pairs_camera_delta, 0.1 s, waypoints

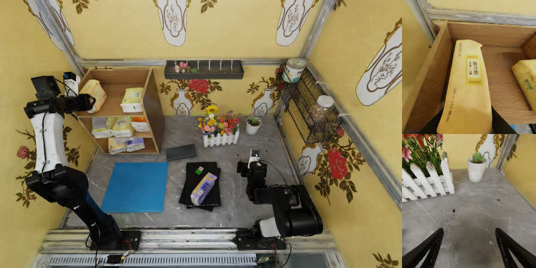R 255 147 930, 12 -41 90, 99 8 -10, 89. L -492 -146 784, 5 -29 96, 100 -3 -6, 37. Camera 882, -1 -64 -77

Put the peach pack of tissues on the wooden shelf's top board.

R: position x=+0 y=+0 z=+0 | L: position x=-2 y=-8 z=+14 rotation rx=+2.1 ry=-2.7 rz=+0.8 grip=-10
